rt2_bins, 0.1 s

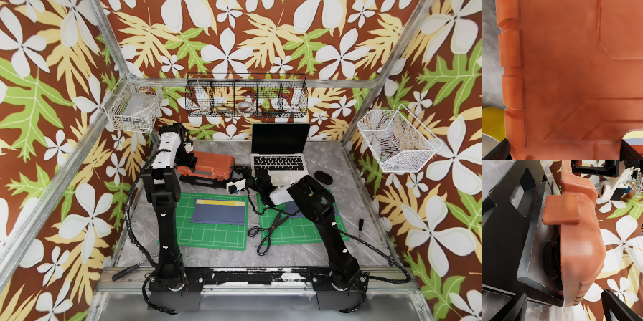R 448 103 75, 58 80 -16, 35 -6 94, 68. L 460 334 102, 0 0 -100, -18 -98 0, 80. Camera -115 68 878, 63 -1 -78, 0 -100 1

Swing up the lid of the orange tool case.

0 132 133 129 128 128 128 71 128 128 128 128 128 128 54
